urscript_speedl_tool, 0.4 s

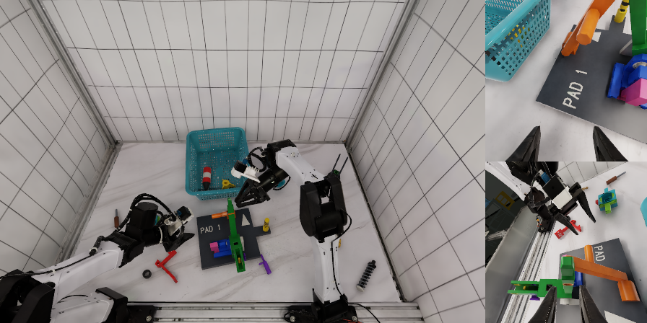R -8 703 425, -79 43 -43, -19 50 84, 22. L -188 803 376, 62 64 45, 54 7 -84, 50. Camera 886, 0 76 65, 100 0 0

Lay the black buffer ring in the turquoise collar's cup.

speedl(in_tool([0.000, 0.000, 0.000, 0.00, 0.00, 0.00]), a=5) # right
rq_move(196) # right
speedl(in_tool([-0.090, 0.005, -0.041, 0.08, -0.52, -0.46]), a=5) # left
rq_move(119) # left
